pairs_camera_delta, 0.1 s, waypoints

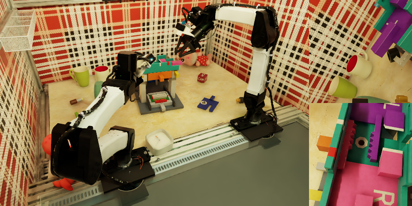R 116 -237 996, -71 69 16, -41 -59 70, 34. L -102 -133 856, -7 -38 92, 59 73 35, 16. Camera 640, 0 -82 -58

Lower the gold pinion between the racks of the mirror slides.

R: position x=+0 y=+0 z=+0 rotation rx=+0.2 ry=+0.6 rz=-0.7 | L: position x=+30 y=-44 z=-15 rotation rx=+7.5 ry=-0.1 rz=+8.3 grip=-16
